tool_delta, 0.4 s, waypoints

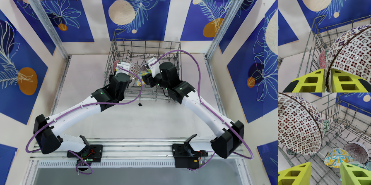R 33 647 500, -56 43 71, 78 -3 63, 35. L -106 635 507, -3 26 97, 96 28 -5, 5. Camera 960, -1 86 51, 100 1 0

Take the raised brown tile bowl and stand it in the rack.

R515495525495487506505 L497502501499499501495
